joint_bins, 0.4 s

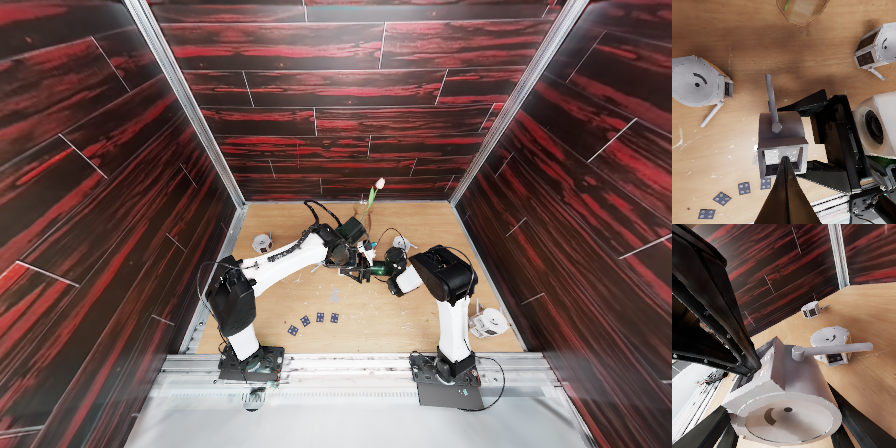R joints 26 123 41 79 -61 25, 301 10 95, 4 100 -5, 88 -5 -47, 72. L joints -46 103 87 -55 -4 -44, 292 16 144, 27 -19 -94, -5 -98 18, 0. Camera -58 26 795, 63 4 -78, 5 -100 -1

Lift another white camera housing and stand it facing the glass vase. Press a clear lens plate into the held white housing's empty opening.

128 128 128 129 128 128 84 129 128 125 133 129 129 0
